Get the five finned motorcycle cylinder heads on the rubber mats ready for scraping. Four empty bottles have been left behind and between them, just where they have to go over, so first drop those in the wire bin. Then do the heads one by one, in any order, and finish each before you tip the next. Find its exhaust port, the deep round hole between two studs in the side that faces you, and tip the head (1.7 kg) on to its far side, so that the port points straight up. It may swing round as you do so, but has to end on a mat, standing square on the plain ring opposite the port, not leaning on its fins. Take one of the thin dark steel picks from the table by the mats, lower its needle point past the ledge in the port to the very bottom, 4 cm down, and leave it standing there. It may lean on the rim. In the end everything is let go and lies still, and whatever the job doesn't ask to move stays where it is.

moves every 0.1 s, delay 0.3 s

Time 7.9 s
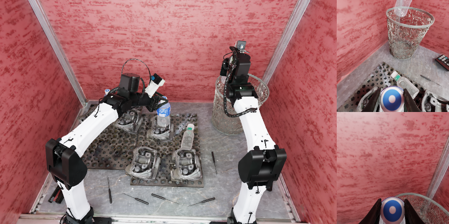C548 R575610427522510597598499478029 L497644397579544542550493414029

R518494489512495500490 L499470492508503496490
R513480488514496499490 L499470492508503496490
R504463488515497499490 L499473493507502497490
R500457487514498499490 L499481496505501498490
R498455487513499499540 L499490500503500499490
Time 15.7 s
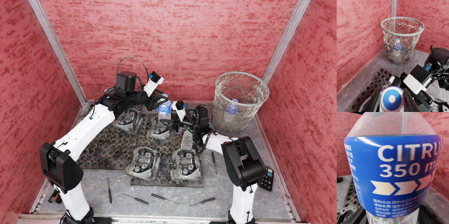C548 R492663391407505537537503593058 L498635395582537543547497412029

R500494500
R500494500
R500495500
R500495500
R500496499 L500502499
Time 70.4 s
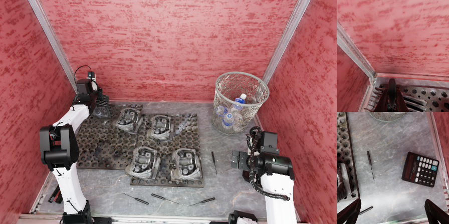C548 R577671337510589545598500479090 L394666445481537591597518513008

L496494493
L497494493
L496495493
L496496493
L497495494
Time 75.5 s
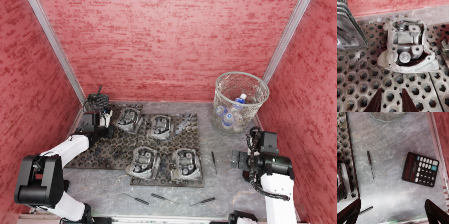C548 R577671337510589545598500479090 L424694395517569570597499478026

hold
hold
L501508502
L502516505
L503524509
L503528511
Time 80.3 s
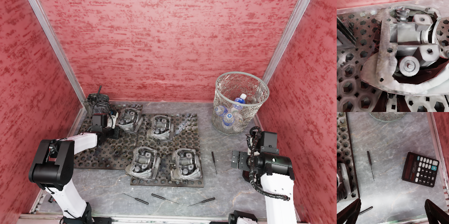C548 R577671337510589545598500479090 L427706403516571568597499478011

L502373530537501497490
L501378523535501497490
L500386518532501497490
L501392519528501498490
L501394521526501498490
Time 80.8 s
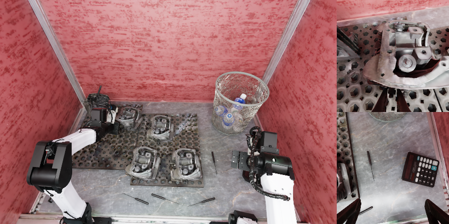C548 R577671337510589545598500479090 L428698405517569570597500477011

L503397533516500499490
L506401543506500501490
L508416553503500501490
L508442553502500501490
L506470543502500501490
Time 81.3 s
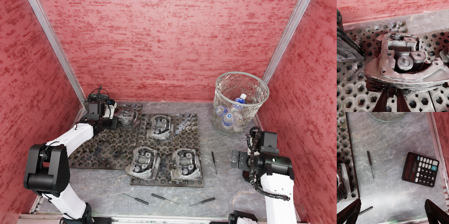C548 R577671337510589545598500479090 L428685407516574565597499477011

L505485540503500501490
L502496540504499500490
L500507540503499500490
L499517537501499501490
L499526533498499501490
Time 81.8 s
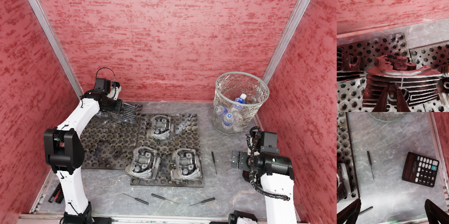C548 R577671337510589545598500479090 L431679422516580558597498476011

L499531530
L498534524496499501490
L500536517496500500490
L501537514495500500490
L502538511495500500490
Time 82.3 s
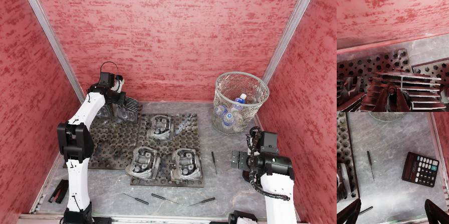C548 R577671337510589545598500479090 L433680438516576563597498477011

L502538510495500500490
L500521505497500500526
L498505503500500500526
L498500499500500500520
L499496494499501499500
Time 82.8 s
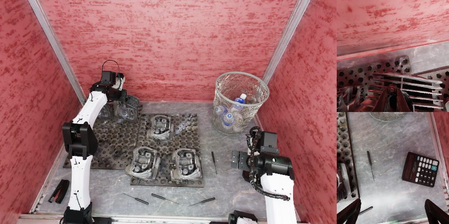C548 R577671337510589545598500479090 L433680443516574565597499478013

L498488487501501499500
L498479481502501499500
L496475475503501499500
L496471475504501498500
L496481480502501498500
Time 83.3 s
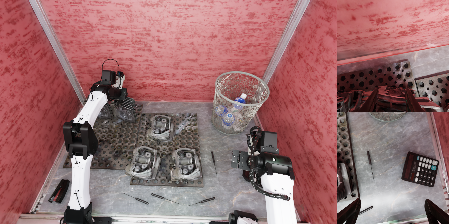C548 R577671337510589545598500479090 L433679445516571568598500478035

L497493486
L497505490497501499500
L498512490495501499500
L498512489495501499500
L498510489495501499500
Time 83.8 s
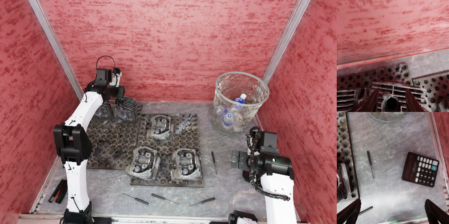C548 R577671337510589545598500479090 L432668441516565574598501478035

L498507491496501499500
L499500493
L500497494
L501499495
L501502497
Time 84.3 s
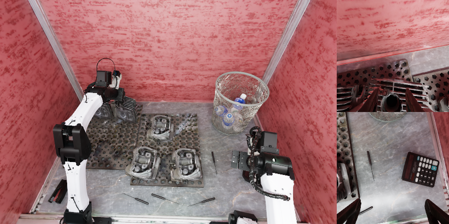C548 R577671337510589545598500479090 L432671439517568572597499478035

L500505499
L500505499
L500504500
L500503501
L500503501
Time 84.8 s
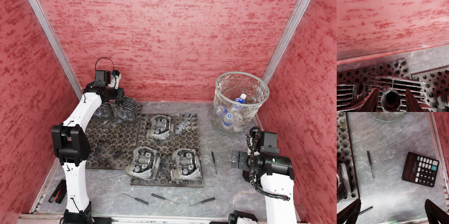C548 R577671337510589545598500479090 L432670438518568571597498477035

L500502501
L500502501
L500502501
L500502501
L500502501
L500502501
hold
L500502501
hold
L501498486499503502500
L503495471498507505500
L506487446496513508500
L510470430498519510500
L514465419498524512500
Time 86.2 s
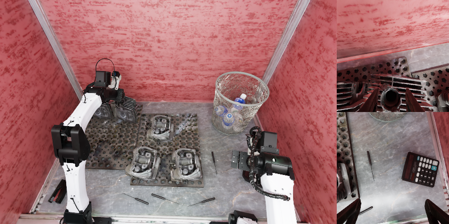C548 R577671337510589545598500479090 L432675434517572567597499476035

L517471415497527513500
L520488414494528515500
L524503412490530516500
L527512411488531517500
L526515411488532518500
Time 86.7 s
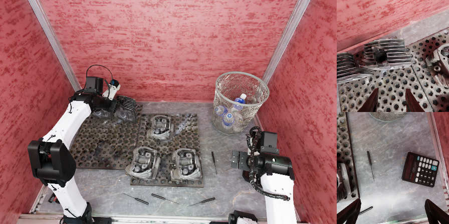C548 R577671337510589545598500479090 L432665409522576562589510456035

L526518411488532518500
L524521412488532519500
L523525414488532520500
L521527415488531520500
L520531417488531521496
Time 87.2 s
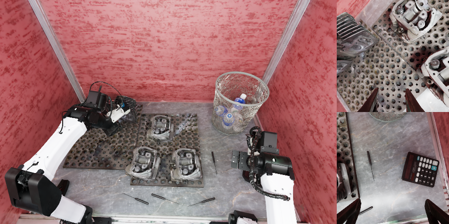C548 R577671337510589545598500479090 L442668375526587543563519425035

L519533419489530521500
L519537424489529522500
L519541429489528522500
L520547437490527522500
L521552444490525521500
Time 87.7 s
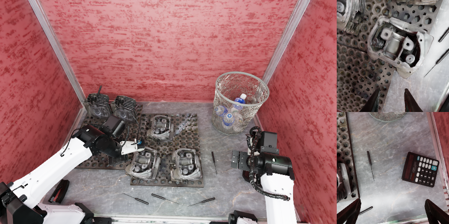C548 R577671337510589545598500479090 L454680343518596521519518403032

L521553456491521520500
L521549466493518516500
L518538478496513511500
L514530485498510508500
L507517492499505505500
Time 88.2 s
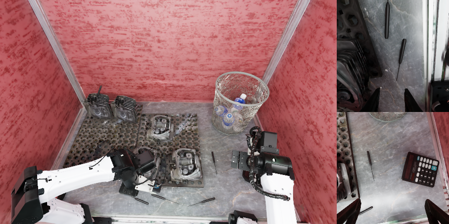C548 R577671337510589545598500479090 L465699318498600505475504403032

L501508496500502504500
L496503497500500504500
L494502496499500504500
L494502496499500504500
L494502496499500504500
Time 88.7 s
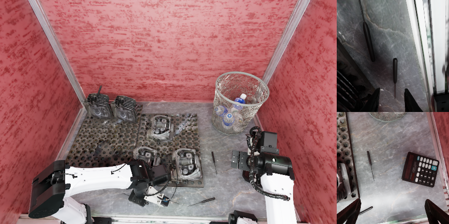C548 R577671337510589545598500479090 L471708314493600503464501407032

L494502496499500504500
L493502496499500504500
L494501498499500503500
L496500499
L497500499
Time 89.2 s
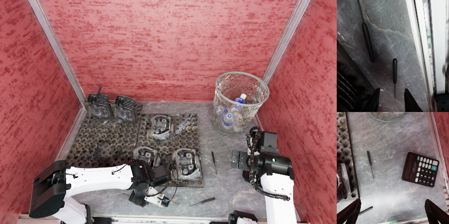C548 R577671337510589545598500479090 L471709314492600503464500407032

hold
hold
hold
hold
L501512500500499500500
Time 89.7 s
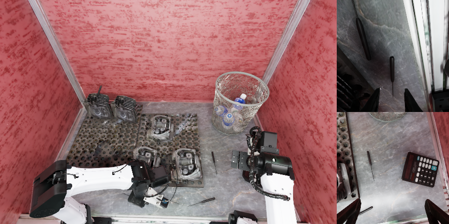C548 R577671337510589545598500479090 L470709313489599503464499407032

L501524500500498500500
L503530501
L507529502501498498500
L511520505502498495500
L512515505502499495500
L511510504502499495500
